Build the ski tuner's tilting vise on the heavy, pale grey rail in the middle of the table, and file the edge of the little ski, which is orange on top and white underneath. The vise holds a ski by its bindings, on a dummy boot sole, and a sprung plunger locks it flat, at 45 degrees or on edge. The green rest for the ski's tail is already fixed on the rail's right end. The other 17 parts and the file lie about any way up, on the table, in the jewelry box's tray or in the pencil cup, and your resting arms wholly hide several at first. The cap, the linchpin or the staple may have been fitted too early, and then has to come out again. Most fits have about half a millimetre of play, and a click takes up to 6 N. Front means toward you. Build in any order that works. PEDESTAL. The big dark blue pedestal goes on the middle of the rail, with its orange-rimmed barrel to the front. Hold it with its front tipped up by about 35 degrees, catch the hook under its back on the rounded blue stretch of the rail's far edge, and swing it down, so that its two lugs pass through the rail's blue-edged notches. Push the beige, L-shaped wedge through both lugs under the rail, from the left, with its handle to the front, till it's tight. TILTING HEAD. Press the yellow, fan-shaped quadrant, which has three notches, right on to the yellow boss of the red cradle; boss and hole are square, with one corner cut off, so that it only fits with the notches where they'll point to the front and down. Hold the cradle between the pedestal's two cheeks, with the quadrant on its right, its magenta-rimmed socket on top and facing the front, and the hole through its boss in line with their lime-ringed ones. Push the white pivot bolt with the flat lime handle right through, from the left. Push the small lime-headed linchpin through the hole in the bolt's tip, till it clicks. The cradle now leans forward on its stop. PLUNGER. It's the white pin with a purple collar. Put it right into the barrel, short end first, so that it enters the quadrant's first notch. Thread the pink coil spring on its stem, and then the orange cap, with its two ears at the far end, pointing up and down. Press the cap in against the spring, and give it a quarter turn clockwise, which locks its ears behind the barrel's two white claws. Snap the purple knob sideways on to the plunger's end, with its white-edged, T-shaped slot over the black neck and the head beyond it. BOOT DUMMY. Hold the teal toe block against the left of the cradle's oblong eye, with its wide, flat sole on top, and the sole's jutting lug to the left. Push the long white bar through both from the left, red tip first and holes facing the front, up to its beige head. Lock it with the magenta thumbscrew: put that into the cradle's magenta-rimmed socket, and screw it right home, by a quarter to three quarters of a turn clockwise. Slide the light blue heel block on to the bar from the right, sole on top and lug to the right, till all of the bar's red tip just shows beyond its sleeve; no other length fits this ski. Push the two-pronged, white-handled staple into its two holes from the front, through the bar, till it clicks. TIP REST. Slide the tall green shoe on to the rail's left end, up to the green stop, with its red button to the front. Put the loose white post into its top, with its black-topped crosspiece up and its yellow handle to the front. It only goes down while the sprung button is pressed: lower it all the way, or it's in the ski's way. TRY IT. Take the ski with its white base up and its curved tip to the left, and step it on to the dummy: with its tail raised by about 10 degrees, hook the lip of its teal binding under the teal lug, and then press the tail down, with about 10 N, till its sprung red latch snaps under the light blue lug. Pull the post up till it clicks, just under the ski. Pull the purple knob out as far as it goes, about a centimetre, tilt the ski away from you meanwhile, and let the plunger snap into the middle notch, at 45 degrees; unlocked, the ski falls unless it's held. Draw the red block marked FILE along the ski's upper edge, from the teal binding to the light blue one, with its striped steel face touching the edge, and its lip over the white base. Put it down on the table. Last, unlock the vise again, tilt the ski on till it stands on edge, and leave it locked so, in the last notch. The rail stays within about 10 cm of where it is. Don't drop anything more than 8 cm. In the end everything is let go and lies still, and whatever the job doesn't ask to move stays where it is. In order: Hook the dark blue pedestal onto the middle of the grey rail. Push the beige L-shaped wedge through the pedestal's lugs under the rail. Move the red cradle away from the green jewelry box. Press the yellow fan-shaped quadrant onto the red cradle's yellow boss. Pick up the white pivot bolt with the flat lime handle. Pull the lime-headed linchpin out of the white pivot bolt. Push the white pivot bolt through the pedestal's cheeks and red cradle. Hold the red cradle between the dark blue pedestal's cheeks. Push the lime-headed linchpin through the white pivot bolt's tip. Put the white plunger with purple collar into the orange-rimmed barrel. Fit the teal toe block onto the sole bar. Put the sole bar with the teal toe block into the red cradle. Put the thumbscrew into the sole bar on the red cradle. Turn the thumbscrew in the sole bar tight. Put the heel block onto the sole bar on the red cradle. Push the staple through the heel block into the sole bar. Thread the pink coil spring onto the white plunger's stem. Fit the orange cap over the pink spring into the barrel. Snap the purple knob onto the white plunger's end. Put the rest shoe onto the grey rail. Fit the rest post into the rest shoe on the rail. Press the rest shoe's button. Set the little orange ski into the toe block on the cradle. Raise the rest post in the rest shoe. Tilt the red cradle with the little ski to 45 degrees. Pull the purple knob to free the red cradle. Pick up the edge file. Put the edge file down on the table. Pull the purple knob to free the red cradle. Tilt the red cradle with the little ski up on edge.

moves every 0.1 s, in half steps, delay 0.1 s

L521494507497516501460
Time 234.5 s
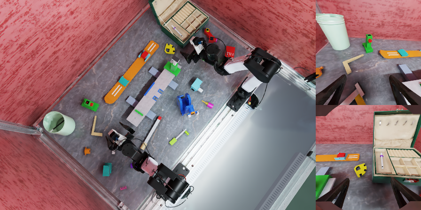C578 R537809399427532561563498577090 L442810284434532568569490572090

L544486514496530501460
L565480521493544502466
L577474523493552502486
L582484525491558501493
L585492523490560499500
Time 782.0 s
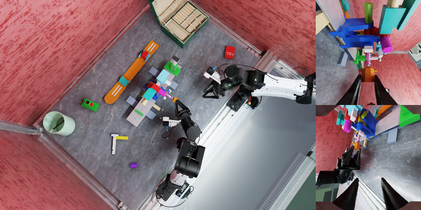C578 R556799328418551473523572565047 L521799320460500592500400499026

L497504497
L499506497
L498504499
hold
hold
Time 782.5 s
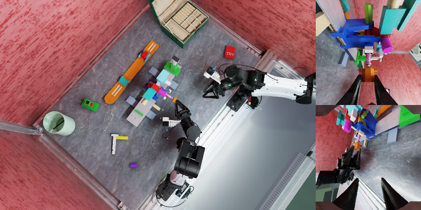C578 R556799328418551473523572565047 L521800319460501592500400501026

hold
L499500502
L497500503
L494500504
L494500504
L496500507
L496500507
L496500507
L493500508
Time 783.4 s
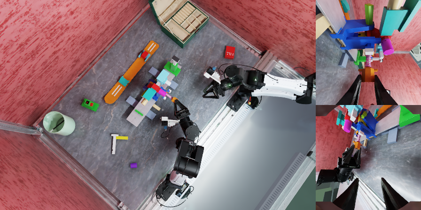C578 R556799328418551473523572565047 L520800320461501592500400501026

L489500507
L487500508
L489500507
L496500507
L498500506
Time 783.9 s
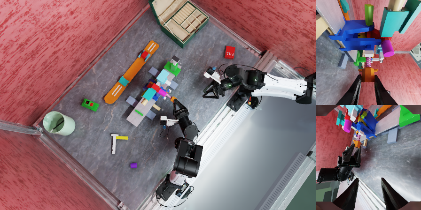C578 R556799328418551473523572565047 L519800320461500592500400501026

L498500506
L498500506
L498500506
L498500506
L499500504
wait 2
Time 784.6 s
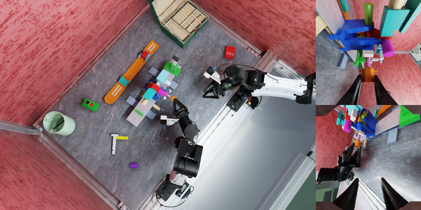C578 R556799328418551473523572565047 L519799321461500592500400500026

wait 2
L495502503
L489500507
L491500508
L491500508
L495502509
L495502509
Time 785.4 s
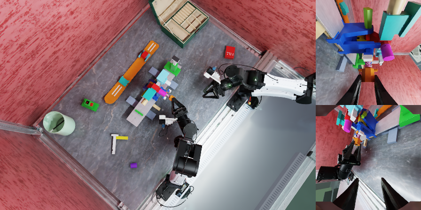C578 R556799328418551473524572565047 L516799322459500591500400500026

L494502511
L493504510
L493504508
L493502510
L493502510
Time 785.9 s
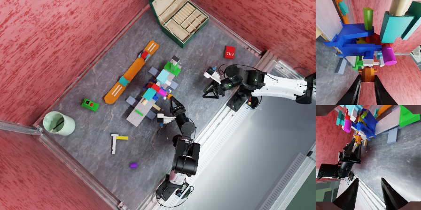C578 R556799328418551473524572565047 L514799324459500591500400500026

L493502508
L493504508
L491502510
L489502509
L493502508
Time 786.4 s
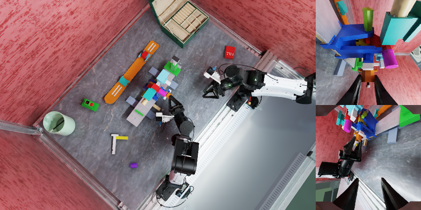C578 R556799328418551473524572565047 L512799325460500592500400500026

L496502505
L498502506
L497502503
L497502503
L497504503
hold
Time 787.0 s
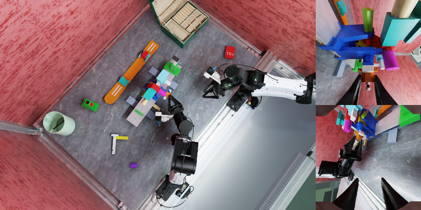C578 R556799328418551473524572565047 L512799326460500592500400500026

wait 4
L494502500500498500490
L485502500500496500490
L484502499500494500490
L478500497500492500490
L472500497500488500490
L470500496500488500490
L470500496500488500490
L470500496500488500490
L470500496500488500490
L472500497500488500490
L470500496500488500490
L470500496500488500490
L470500496500488500490
L470500496500488500490
L480498498489490509490
L487498500475492517490
L487498500464492526490
L485498500456492532490
L485498500454492533490
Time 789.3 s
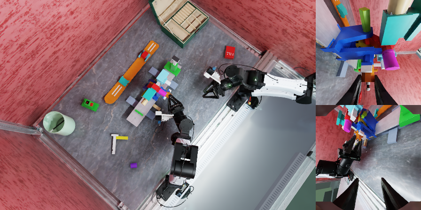C578 R556799328418551473524572565047 L512799326460508591508401512026

L485498500453492535490
L485496500453492535490
L485496500454494538490
L486496498454494538490
L486496498455494536490
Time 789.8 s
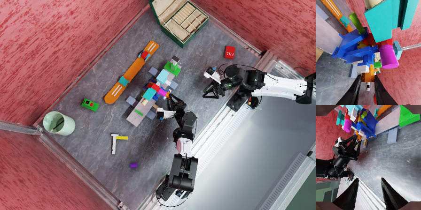C578 R556799328418551473524572565047 L512799326456524587527411538026

L486496498455494536490
L486494498455496536490
L486494498455496536490
L486494498455496536490
L485494500455496534490
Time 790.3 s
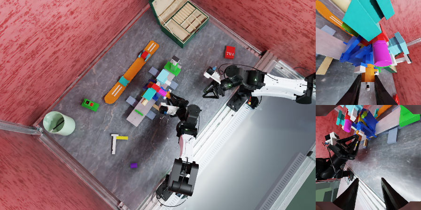C578 R556799328418551473524572565047 L512799326449538577542433561026

L487494500457496535490
L487494500459496535490
L487494500459496535490
L490496499459498535490
L494498500459498535490
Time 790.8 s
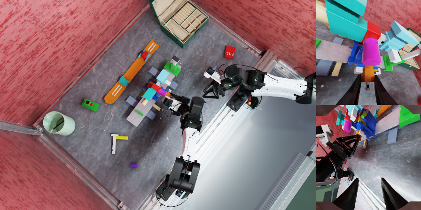C578 R556799328418551473524572565047 L512799326441548565553462576026

L496500501459500535490
L498500499457500535490
L500502500458502533490
L503502499459502531490
L503504499472502522490
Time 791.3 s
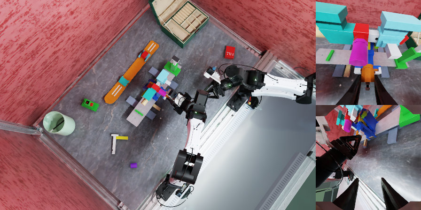C578 R556799328418551473524572565047 L512799326432552551558496582026

L503502499483502513490
L503502499493502508490
L502502501496502507490
L502502501496502507490
L502502501496502507490
L503502499496502507490
L502502501496502505490
L502502501499502504514
L502500501500500500512
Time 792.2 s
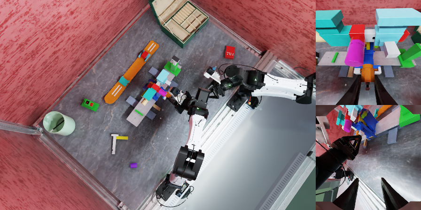C578 R556799328418551473524572565047 L512799326430552548558502582026

L502500501500500500511
hold
L504496499
L503496497
L503496497
L503496499
L503496499
L503496499
L503496499
L501496498
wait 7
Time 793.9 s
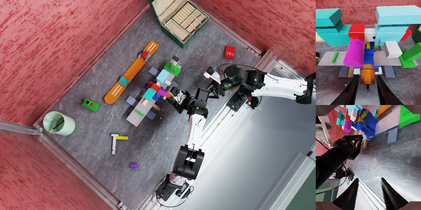C578 R556799328418551473524572565047 L512800326429553548557503582037

hold
L518480483500500500513
L536462466501500498513
L524450445500494494507
L496446427501486492500
L470456423498482493500
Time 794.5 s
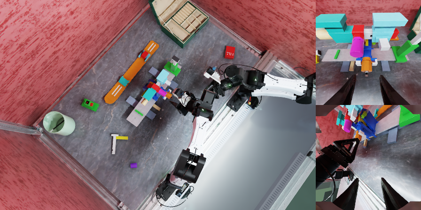C578 R556799328418551473524572565047 L517793321432554549558499582049

L457476417494478492500
L452492415490478491500
L448504408487478487500
L461514426487484489500
L463522425487484489500
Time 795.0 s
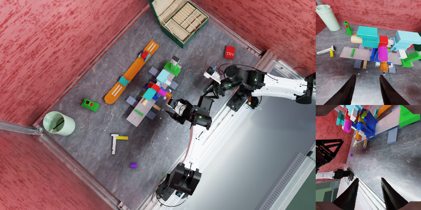C578 R556799328418551473524572565047 L509785307430558541546495588049

L462530423487482487500
L454534409486480485500
L465526428487484487500
L468526429489486488500
L467534426487484487500
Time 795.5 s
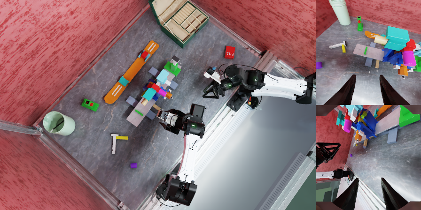C578 R556799328418551473524572565047 L503786295431564533537492593049

L457542411486482485500
L468534431487486487500
L472534432488486486500
L470540429488486486500
L462550416486484485500
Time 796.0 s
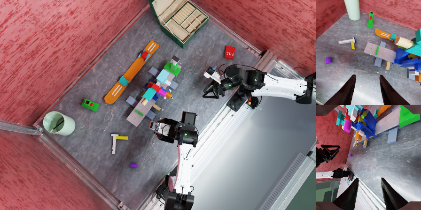C578 R556799328418551473524572565047 L495789282433570524525491596049

L473540433487488487500
L476540438487490487500
L475548435486490485500
L466556422485486482500
L478542445488492486500
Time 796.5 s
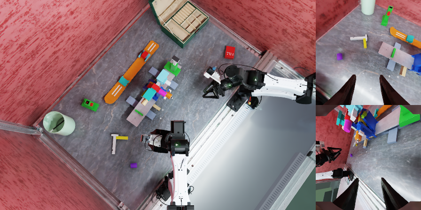C578 R556799328418551473524572565047 L487795268436575513511492599049

L482544450490496486500
L480554445488496486500
L470562429488490484500
L481546454492496487500
L483550461492498487500
